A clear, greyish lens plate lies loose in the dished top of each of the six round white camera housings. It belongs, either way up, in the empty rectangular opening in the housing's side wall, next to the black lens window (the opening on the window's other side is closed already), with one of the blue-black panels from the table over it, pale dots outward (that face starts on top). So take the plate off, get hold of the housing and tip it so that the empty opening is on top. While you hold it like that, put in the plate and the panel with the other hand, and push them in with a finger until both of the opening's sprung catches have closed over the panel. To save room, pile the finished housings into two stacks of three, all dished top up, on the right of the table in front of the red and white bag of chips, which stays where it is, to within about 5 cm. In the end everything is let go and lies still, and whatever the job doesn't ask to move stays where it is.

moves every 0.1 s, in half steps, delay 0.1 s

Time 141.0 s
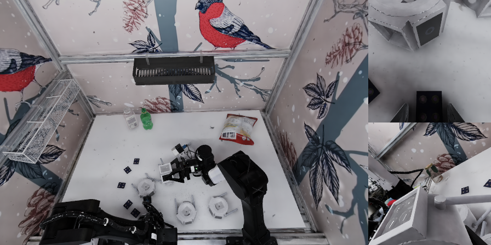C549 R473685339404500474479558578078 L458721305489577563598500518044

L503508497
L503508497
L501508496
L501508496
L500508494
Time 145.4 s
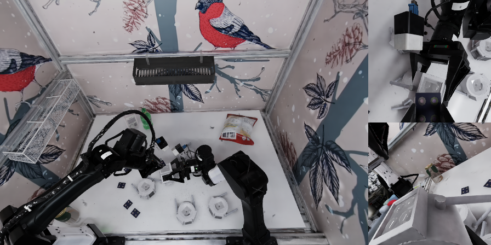C549 R473685339404500474479558578078 L471665338554579528551495414027

L524482507515532487500
L518482504515526487500
L516488504515522487500
L513494504513520490500
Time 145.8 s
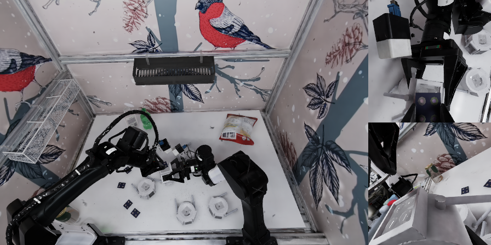C549 R473685339404500474479558578078 L473668339559578520538495408027

L511492506513518490500
L513488507513516490500
L513488507511516489500
L513490507510516490500
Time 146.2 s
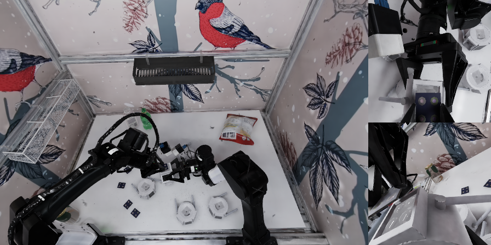C549 R473685339404500474479558578078 L473671338560578517532495405027

L510486507510512490500
L510480507511508491500
L511474506511506491500
L511472506511506491500
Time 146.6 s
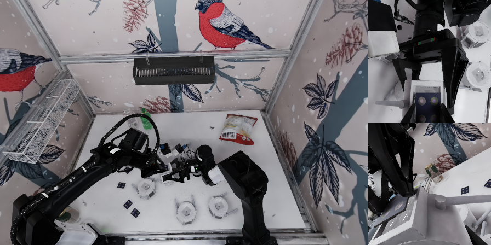C549 R473685339404500474479558578078 L474673339561578514529495404027

L511472506510504490500
L510472507510504490500
L509474506508504491500
L506478503508502494500
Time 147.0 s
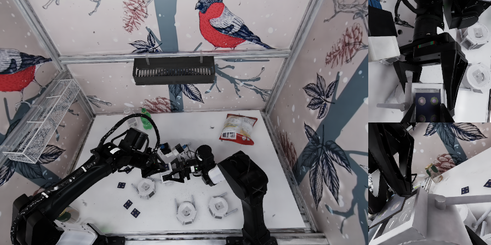C549 R473685339404500474479558578078 L474673339563577514527496404027

L503480503507502496500
L501482501506500497500
L500486500
L500488500
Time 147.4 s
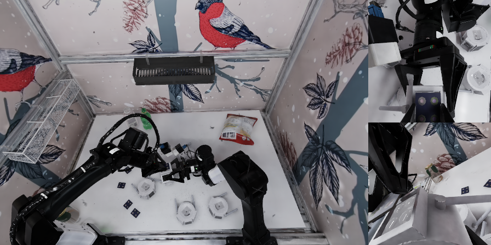C549 R473685339404500474479558578078 L475671339564575515526497404027

L501492501
L501496501
hold
hold
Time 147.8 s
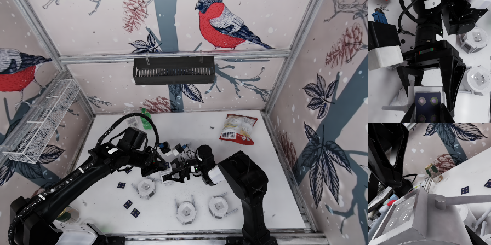C549 R473685339404500474479558578078 L475670339565574516526498403027

hold
L499508501
L499514501
L499520501
L500520500
L497528497
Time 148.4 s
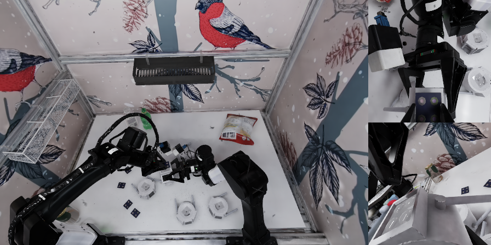C549 R473685339404500474479558578078 L475670340565574517526499403027

L496532496
L494530494
L496524496
L497518497
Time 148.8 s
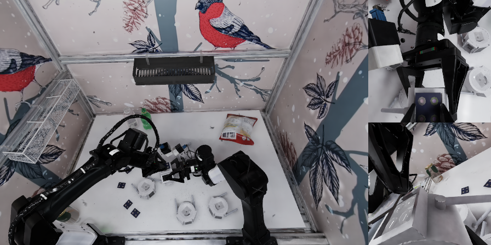C549 R473685339404500474479558578078 L475671340565574517526499403027

L496516496
L496518496
L494518494
L496516496
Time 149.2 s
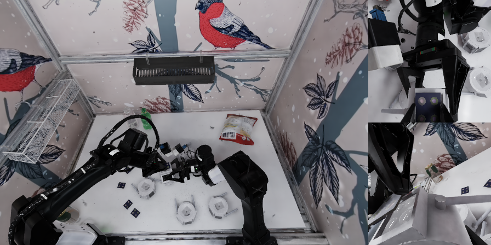C549 R473685339404500474479558578078 L475672340565574517526499403027

L497508497
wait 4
L497500500
hold
hold
hold
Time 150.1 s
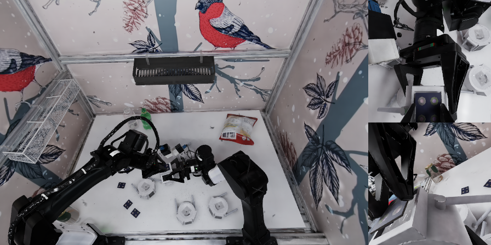C549 R473685339404500474479558578078 L475673339565575516526499403027

hold
L500502500500500500514
hold
hold
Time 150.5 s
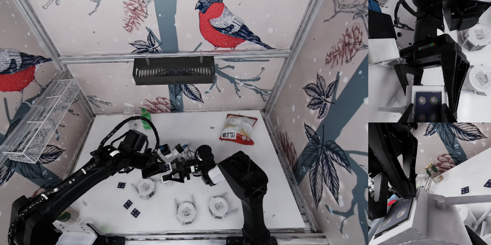C549 R473685339404500474479558578078 L475674339564575516526499404036

L500500500500500500491
L500498500500500500491
L500500500500500500495
hold
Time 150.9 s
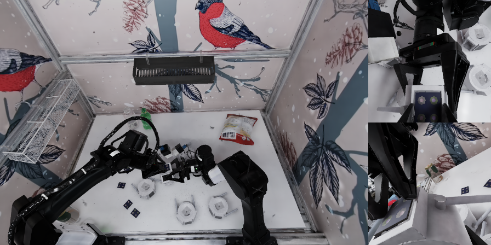C549 R473685339404500474479558578078 L475674339564575516526498404032

L500500500
hold
L500492500
L499484499
L500482500496496510500
L500478500490494521500
L500480503489490528500
L499502499482490535500
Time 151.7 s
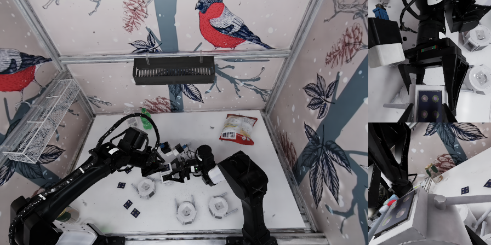C549 R473685339404500474479558578078 L475669340562577518528500404032

L491526492478488543475
L489532492476486544475
L486528492482488533489
L484520490486492523500
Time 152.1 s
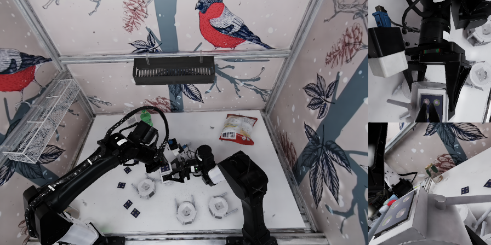C549 R473685339404500474479558578078 L477668341550585516531499405005

L484516490490494516500
L491512494493498510500
L497510497494498506500
L500508497494500506500
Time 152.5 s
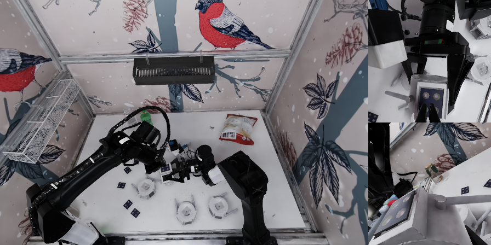C549 R473685339404500474479558578078 L475670340543589515535499406005

L501508499496500504500
L501506499
L500504497
hold
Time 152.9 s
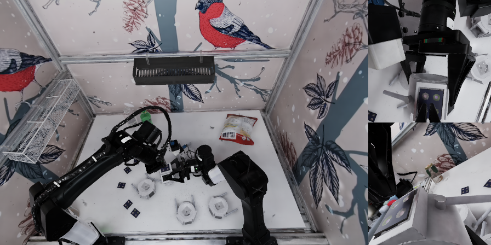C549 R473685339404500474479558578078 L475671340541590513535498406005

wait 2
L506506500
L508514500499498499500
L507520501
L506526503
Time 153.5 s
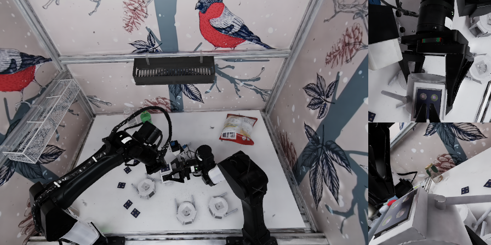C549 R473685339404500474479558578078 L475671339541590513535497406005

R500494500506500503490 L493544496494498506500
R500488503509502506490 L486554492492498511500
R500488503509502506490 L486546492493498510500
R499480504513500507490 L480552486489498514500
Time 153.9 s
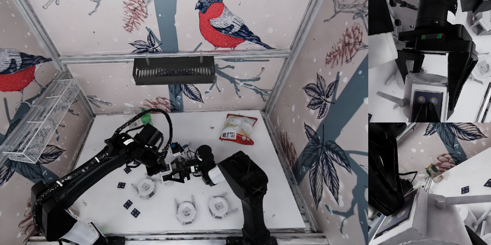C549 R473685338404500474479559578078 L475674339540591512536496407005

R499474507518500510490 L473558482485498519500
R499468507523500511490 L467564476482498521500
R497466509523500511490 L469562475482498521500
R497468509524500513490 L464566473480498523500
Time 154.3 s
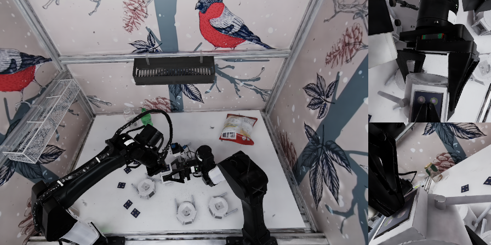C549 R474686338403501474480560577078 L475675339540591512536496407005

R497468506527500515490 L463568472479498524500
R497470506530500515490 L460572469479498527500
R497470506531500517490 L456574468476498530500
R497468506531500517490 L453576465475496531500
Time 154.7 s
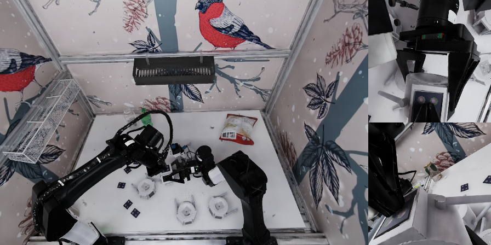C549 R474687338403501474480561577078 L475676339540591512536496407005

R497468506533502518490 L450578462473496533500
R497464506533502518490 L450576462475496531500
R499464504531500517490 L453568465476498530500
R499462504530500515490 L453566465478498528500
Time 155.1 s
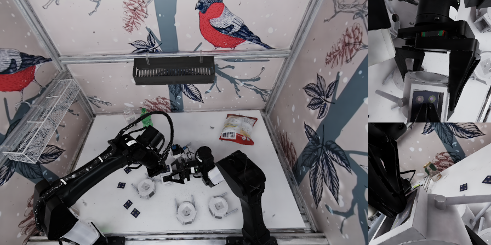C549 R473688339403501474480560578078 L474678339538592511537496407005

R499460504530500515490 L453566465476498527500
R499462504530500515490 L453566465476498527500
R499462504527500515490 L454566464478498528500
R500462503526500514490 L453566465478498528500
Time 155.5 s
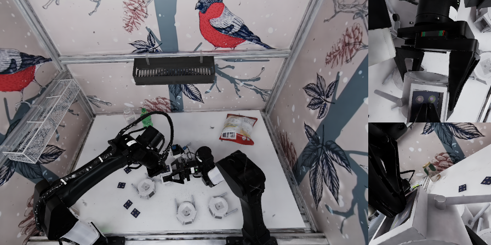C549 R473688339403501475480558579078 L474678339538592511537496407005

R499462501526500514490 L453566465476498527500
R499466501521498513490 L453568465475498528500
R499468501520498511490 L453570465475498528500
R500470500516498510490 L453572465475498531500
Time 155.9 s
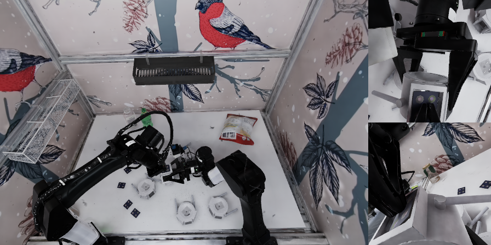C549 R473687339403500475479554581078 L475677339539591511536496407005

R499474499514498508490 L452576464475496531500
R499478499511498506490 L449578464473496533500
R497480497509498506490 L449582464473496533500
R497482497507498504490 L449584464473496533500
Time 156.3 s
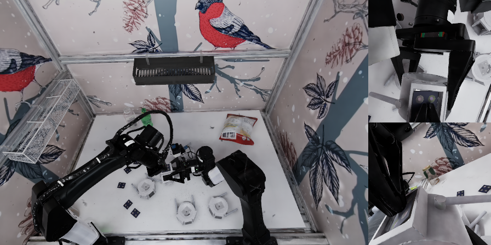C549 R474685340403499476479551583078 L475676339540591512536496407005

R499484499507498504490 L449584464473496533500
R499484499506498503490 L447584465472496534500
R499486499506498503490 L447586465472496534500
R499488499 L449588466472496534500
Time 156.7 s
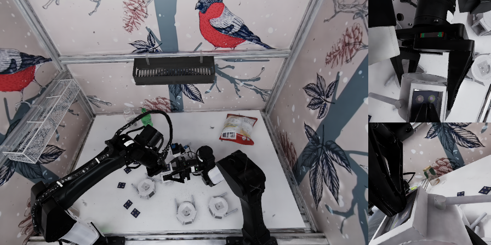C549 R474685340403499475478550584078 L475675339540591512536497407005

R499488499 L449588466472496534500
R499490499 L449588466472496534500
R500490497 L449588466472496534500
R500494497 L445590465465494536500
R500500497 L439592465458494534500
L440592464458494534500
L442594462461494534500
L442594462465496536500
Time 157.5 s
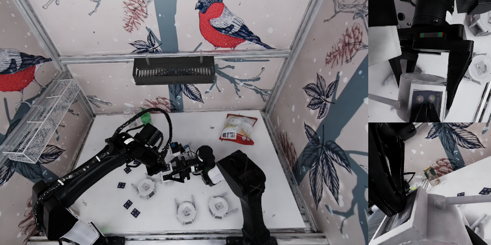C549 R473684340403498475477549584078 L475675339541591509536493407005

L442594462466496537500
L442594462466496537500
L440594464468496538500
L440594464468496538500
L440594464468496538500
L440594464468496538500
L440594464468496538500
L442594465468496538500
L442594465468496538500
L442594465468496538500
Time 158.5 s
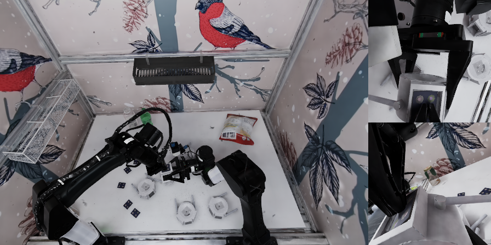C549 R473684340403498475477549584078 L475674339541591508536492407005

L442594465469496537500
L442594465469496537500
L442594465469496537500
R500506497499504501490 L446594455465498536500
R499512496497504503490 L447594448462500536500
R497516494494506503490 L450594442461502534500
R496518496494508503490 L451594441459502533500
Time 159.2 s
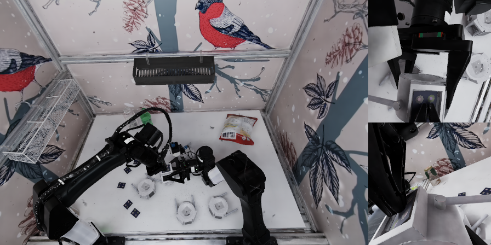C549 R473684339403498474477549584078 L475675338541591507536491407005

R497522500494510503490 L454592441461502531500
R499522504496512504490 L457590441461504531500
R499522507496514504490 L461586439461504529500
R500518511499514504490 L463580444463504529500
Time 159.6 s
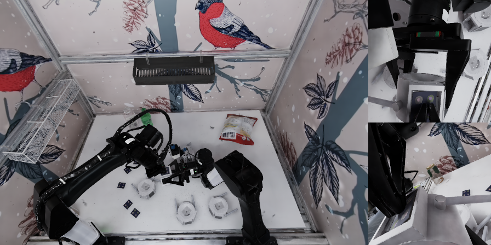C549 R473686336404498473475552582078 L474676336540592503536487407005

R503512514501516507490 L464576448468504527500
R504508518504516507490 L464572451469504526500
R506506520504516507490 L466572452469504526500
R504506521504516507490 L466570452470504524500
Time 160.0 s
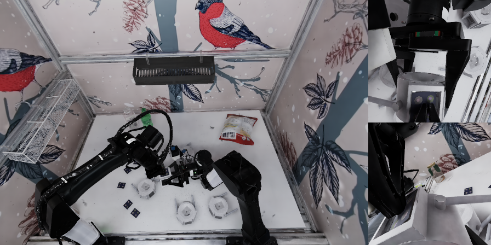C549 R472687335404498472475554580078 L474678335539592500536485408005

R504506521504516507490 L466570452470504524500
R504504521507516507490 L466570452470504524500
R506502517507514507490 L467562456473504524500
R504496513507510507490 L467558456475504523500
